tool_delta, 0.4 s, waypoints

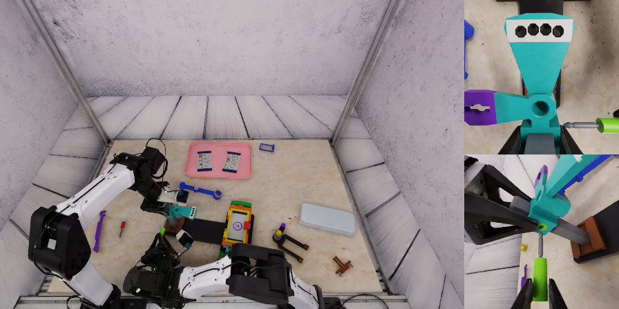R -234 769 317, -26 26 93, 54 84 -8, 14. L -225 750 414, 29 96 -4, -16 1 -99, 32. Camera 892, 0 75 66, 100 0 0

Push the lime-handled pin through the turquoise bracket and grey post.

R502501504500500499497 L500500501500500500496
